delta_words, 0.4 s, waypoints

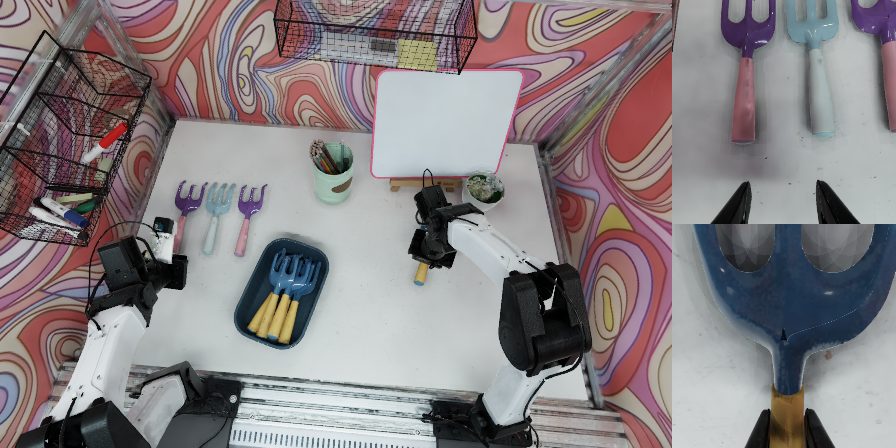R 241 831 296, 6 100 5, 92 -4 -39, 21. L -351 768 271, -1 78 63, 99 9 -10, 43. Camera 857, 2 90 43, 100 -2 0

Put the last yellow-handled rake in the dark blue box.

R left 40 up 100 near 10 tipaway 3 tipleft 1 close 21 L right 1 near 1 tipaway 0 open 1
